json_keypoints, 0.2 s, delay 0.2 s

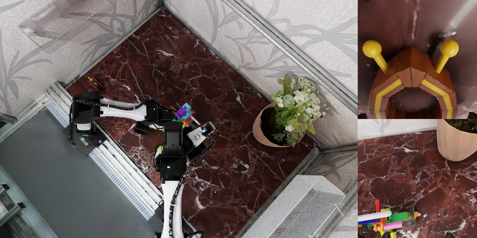R 325 -119 307, 73 -9 -68, -16 -99 -4, 46. L 216 137 26, -14 24 -96, -86 -50 0, 87. Camera 179 -152 1166, 15 15 -98, 71 -70 0
{"right": {"points": [237.3, -107.7, 388.6, 329.7, -86.1, 308.1, 319.3, -151.3, 305.8]}, "left": {"points": [233.2, 108.3, 140.8, 170.0, 110.1, 25.6, 262.2, 163.9, 25.4]}}

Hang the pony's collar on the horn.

{"right": {"points": [237.3, -107.7, 388.6, 329.7, -86.3, 308.1, 319.3, -151.1, 305.7]}, "left": {"points": [235.2, 110.7, 132.2, 171.8, 110.5, 17.0, 264.5, 165.3, 16.2]}}
